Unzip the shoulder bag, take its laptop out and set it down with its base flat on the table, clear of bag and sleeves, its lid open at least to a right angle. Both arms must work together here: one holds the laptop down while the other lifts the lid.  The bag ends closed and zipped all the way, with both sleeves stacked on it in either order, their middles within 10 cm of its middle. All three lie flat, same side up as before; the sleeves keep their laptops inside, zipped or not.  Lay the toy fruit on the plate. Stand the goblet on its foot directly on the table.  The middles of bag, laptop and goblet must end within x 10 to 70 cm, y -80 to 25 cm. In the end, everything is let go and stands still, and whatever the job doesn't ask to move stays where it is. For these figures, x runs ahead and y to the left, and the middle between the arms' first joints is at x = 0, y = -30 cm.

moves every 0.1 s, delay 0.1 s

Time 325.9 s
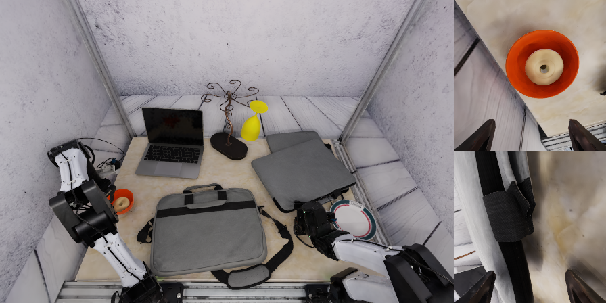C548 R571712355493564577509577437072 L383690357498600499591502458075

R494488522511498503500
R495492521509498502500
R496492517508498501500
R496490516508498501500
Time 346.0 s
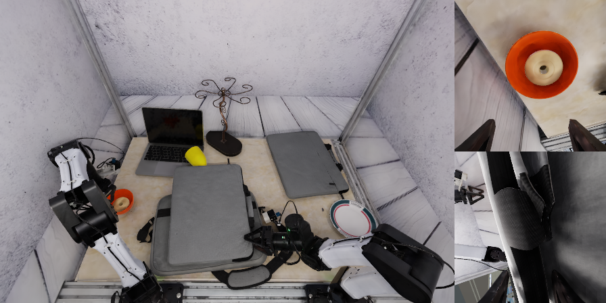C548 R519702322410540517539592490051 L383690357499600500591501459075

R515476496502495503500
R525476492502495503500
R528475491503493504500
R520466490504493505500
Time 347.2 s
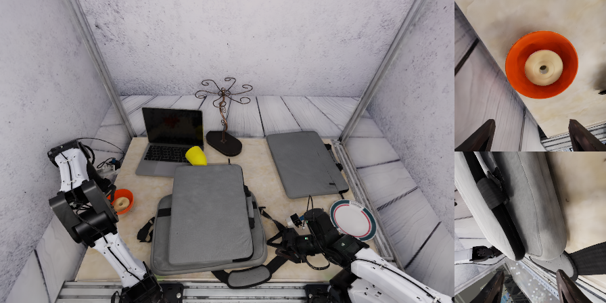C548 R540699314423563513558577473053 L383690357499600500591501459075

R476436520521494521500
R476438520521494521500
R479446517519495519500
R482459513516495516500
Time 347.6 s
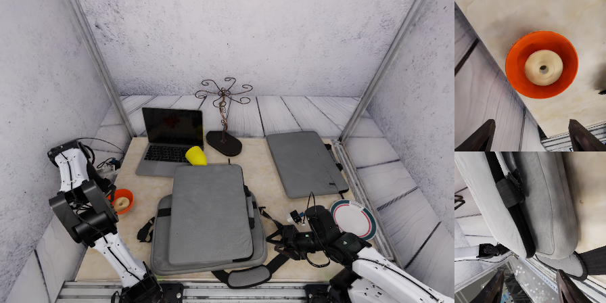C548 R538692316419556515553582479053 L383690357499600500591501459075

R486471510512497512500
R489477510510498509500
R492482510508499507500
R494485509507500505500
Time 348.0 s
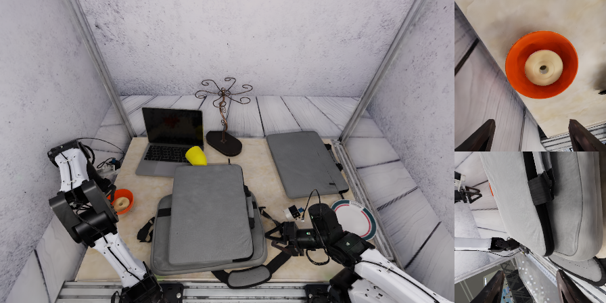C548 R536687317415550516548587485053 L383690357499600500591501459075

R495490508506500504500
R497493506505501502500
R498496504503501501500
R500499502
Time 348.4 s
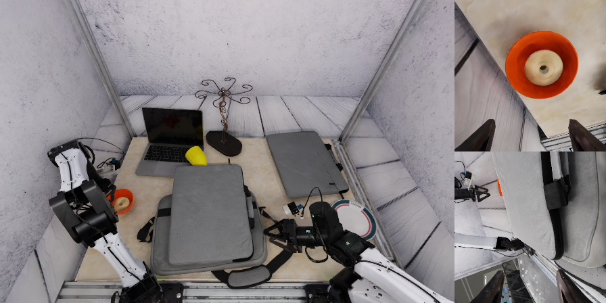C548 R534684318413545518544589490053 L383690357499600500591501459075

R501500502
R501501502
R501502501
R501501501
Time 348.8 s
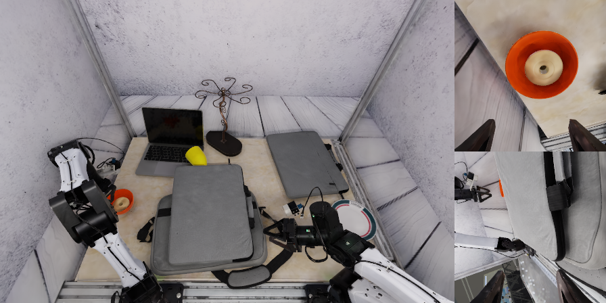C548 R534684319412545518544589490053 L383690357499600500591501459075

hold
hold
hold
hold
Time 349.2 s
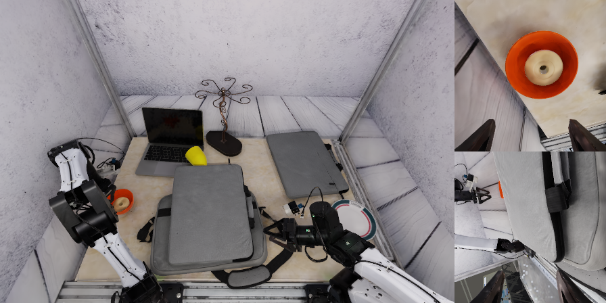C548 R534684319413545519544589490053 L383690357499600500591501459075

hold
L513496507505499498500
L526491514509498496500
L537487520513496495500
L530483519513497497500
L530480521515495497493
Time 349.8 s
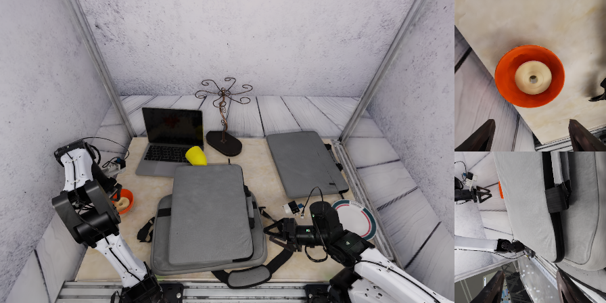C548 R534684319413545519544589490053 L392689360503600505591499459075

L531480522516494496493
L537481523516494494500
L529483520514495496500
L530482522515495496500
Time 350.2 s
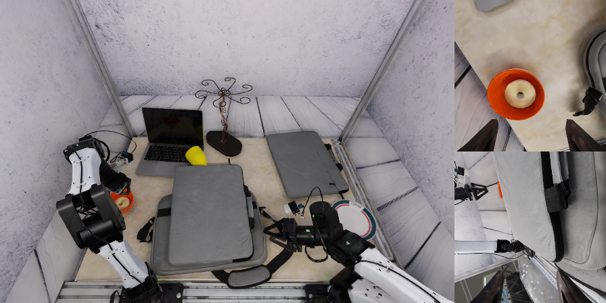C548 R534684319413546519544589490053 L400686364506599514593500462069

L532482523516494495500
L537480526517494494500
L529481522515496496500
L529481524516495495492
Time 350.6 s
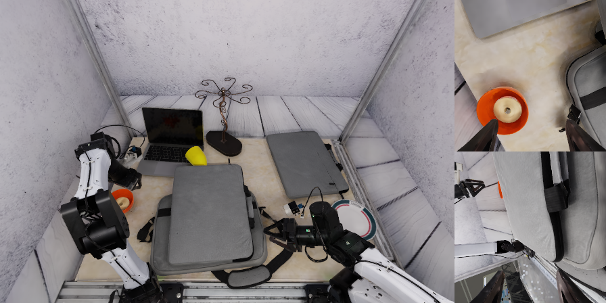C548 R534684319413546519544589490053 L411684369509597524594500465069

L531482525517494495492
L536481528518494494495
L528482524516495495500
L528482526517496495500
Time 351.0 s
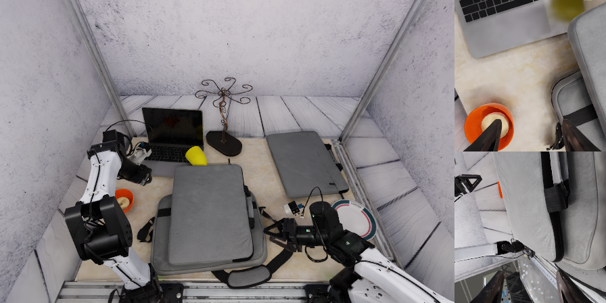C548 R534684319413546519544589490053 L421682373512593534595499468061

L530484528517496496500
L536484531518497496500
L528483527516498497500
L526483528517497496495
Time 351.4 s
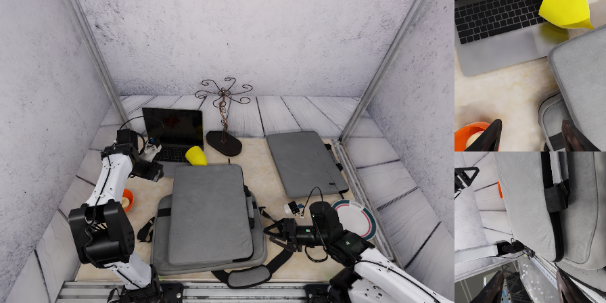C548 R534684319413546519544589490053 L432681379516589543595498469060

L527483530518496496495
L533484533519496496500
L527483528517497497500
L524481530518496497500
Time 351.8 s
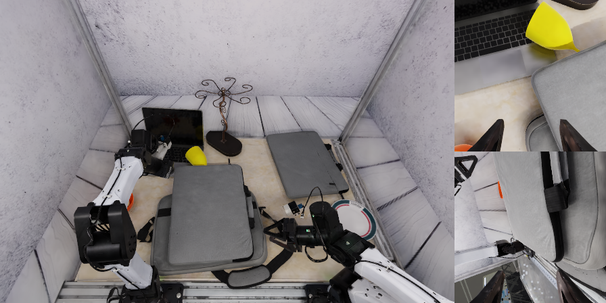C548 R534684319413546519544589490053 L442681385519584551595497469056

L525481532519496497500
L531481535521496497500
L525482529518497497500
L525482530518496497500
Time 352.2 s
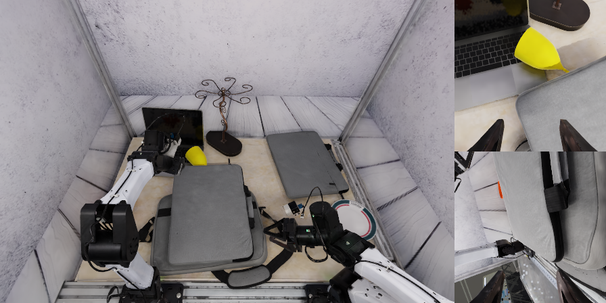C548 R534684319413546519544589490053 L452681390522578559595498469056

L526483533518495496500
L529485534518495496500
L525489530516496497500
L520491527514496497494
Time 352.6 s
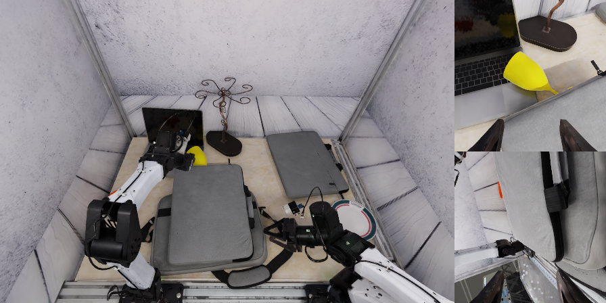C548 R534684319413546519544589490053 L463679397524569568595498468056

L515490526514496497494
L514489525513496497500
L513489522512496498500
L513490519511497498500
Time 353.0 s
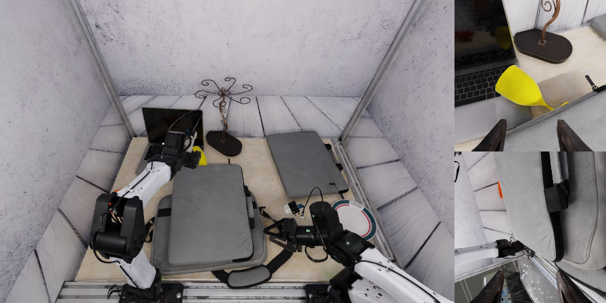C548 R534684319413546519544589490053 L467679401524564573595498470050

L510489518510497498500
L507490517510497498500
L506490516509497498500
L507490515510497498500
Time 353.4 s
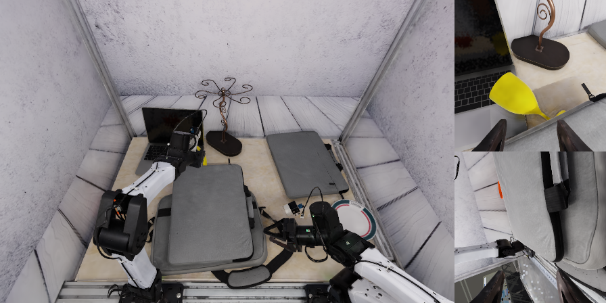C548 R534684319413546519544589490053 L471679404525561575595498470050

L508490515509497498500
L506491513508497499500
L503491511507497499500
L500490511507498499500
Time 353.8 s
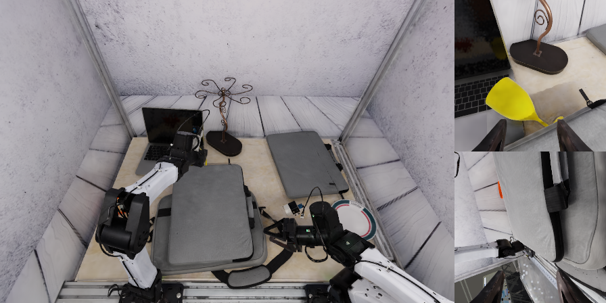C548 R534684319413546519544589490053 L473679405525559577596498471050

L500489510507498499500
L500490510507498499500
L500490509506498499500
L500492508505498499500
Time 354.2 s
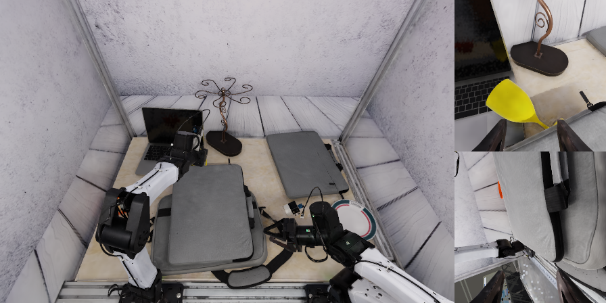C548 R534684319413546519544589490053 L473678406524557578596499471050

L500495506504499499500
L500497504
L500498502
hold
